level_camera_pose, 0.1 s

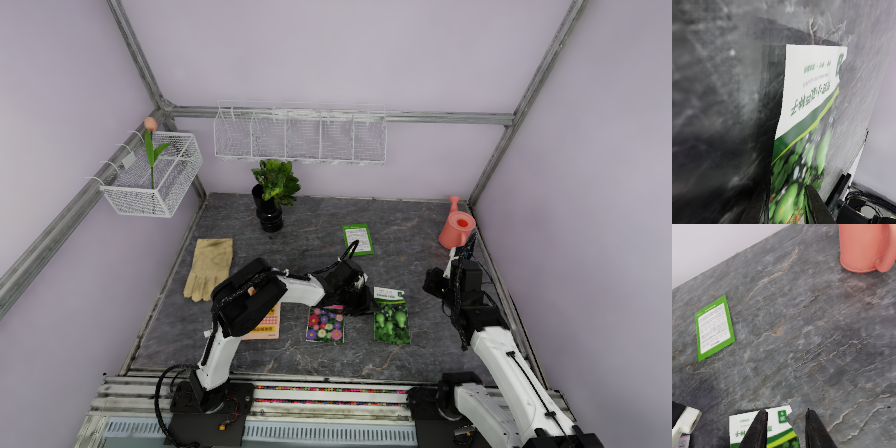R 293 709 417, -4 60 80, 90 37 -23, 24. L 138 846 371, 77 64 -5, 64 -77 -1, 20. Camera 867, 2 76 65, 100 -2 0
R573677354496560580590537477024 L535712343577564495564423499020

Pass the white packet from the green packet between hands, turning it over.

L533711342575566495566425499022
